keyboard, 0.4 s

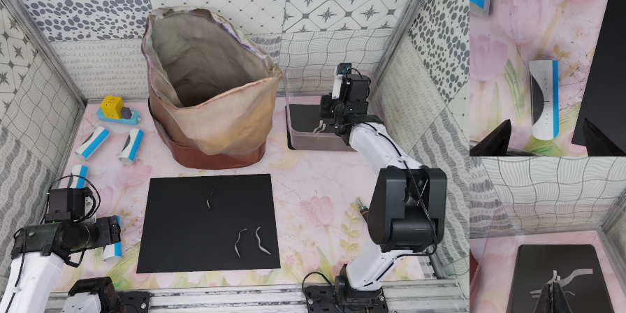R 275 640 616, 5 51 86, 100 -1 -5, 2. L -370 740 244, -8 93 35, 97 -1 24, 75. Camera 850, -2 84 54, 100 3 0

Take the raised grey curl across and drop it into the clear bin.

R> x2
